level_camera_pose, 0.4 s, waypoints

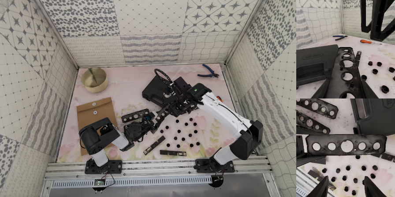R 126 783 390, -23 96 16, 76 7 65, 56. L 43 851 382, 75 8 65, 65 4 -76, 49. Camera 977, -2 86 51, 100 2 0
R531696347477596516576507565056 L511713345575508565565504424049

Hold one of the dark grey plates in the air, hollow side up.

R528698353504600505549494587056 L479713371543508590590504457026
